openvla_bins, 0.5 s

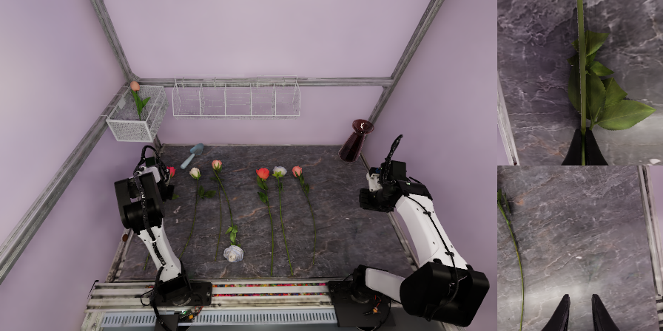R 436 140 801, 7 30 95, 99 13 -11, 24. L -387 154 982, -16 52 84, 99 9 13, 3. Camera 866, 1 -66 -75

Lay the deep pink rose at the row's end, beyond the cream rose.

128 128 128 128 128 128 67 128 128 128 128 128 128 0
